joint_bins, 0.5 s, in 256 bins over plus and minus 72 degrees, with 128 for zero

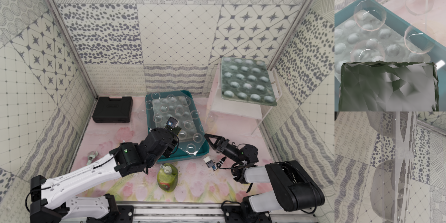R joints 10 83 12 82 -46 -105, 288 -135 206, 57 81 12, -37 13 92, 7. L joints -62 67 66 -34 -32 -7, 239 47 298, 78 -38 -50, -52 -84 -17, 51. Camera -119 55 884, 64 0 -77, 0 -100 0

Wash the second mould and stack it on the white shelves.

128 127 128 126 127 128 0 128 128 128 128 128 128 127
